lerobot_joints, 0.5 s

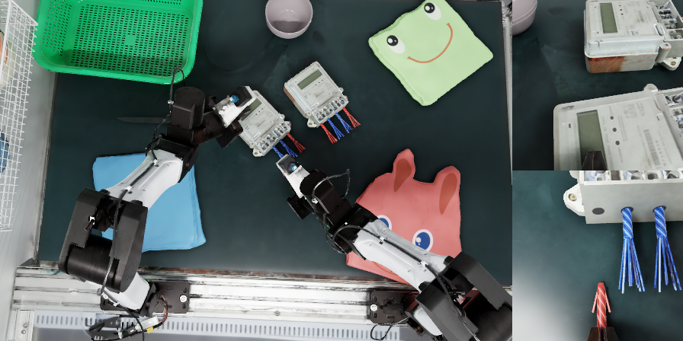R joints 45 101 40 12 1 2, 279 -22 16, 46 45 -77, 69 -72 0, 5. L joints -15 112 56 15 31 26, 429 98 64, 48 -67 -57, -82 -58 -2, 0. Camera 175 59 940, 13 1 -99, 4 -100 0
{"right_j1.pos": 44.7, "right_j2.pos": 101.2, "right_j3.pos": 39.8, "right_j4.pos": 11.6, "right_j5.pos": 1.3, "right_j6.pos": 1.5, "right_grip.pos": 5, "left_j1.pos": -15.4, "left_j2.pos": 111.6, "left_j3.pos": 55.6, "left_j4.pos": 14.9, "left_j5.pos": 30.9, "left_j6.pos": 25.8, "left_grip.pos": 0}

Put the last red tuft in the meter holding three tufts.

{"right_j1.pos": 44.0, "right_j2.pos": 105.7, "right_j3.pos": 46.4, "right_j4.pos": 14.6, "right_j5.pos": -0.4, "right_j6.pos": -0.2, "right_grip.pos": 0, "left_j1.pos": -15.4, "left_j2.pos": 111.9, "left_j3.pos": 55.3, "left_j4.pos": 13.4, "left_j5.pos": 30.3, "left_j6.pos": 25.6, "left_grip.pos": 0}
